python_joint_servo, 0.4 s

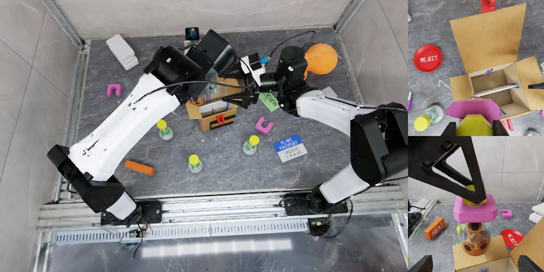R joints 20 100 54 37 -71 -7, 330 -17 239, -2 100 -5, 100 2 -2, 80. L joints -46 101 108 -73 -25 -42, 328 66 283, 57 1 -82, 2 -100 1, 31. Camera -21 53 804, 34 0 -94, -5 -100 -2
right.servo_j([0.350, 1.737, 0.935, 0.647, -1.242, -0.124])
right.gripper.move(0.080)
left.servo_j([-0.808, 1.755, 1.885, -1.267, -0.436, -0.733])
left.gripper.move(0.031)

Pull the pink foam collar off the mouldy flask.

right.servo_j([0.416, 1.784, 0.959, 0.830, -1.197, 0.005])
right.gripper.move(0.078)
left.gripper.move(0.000)
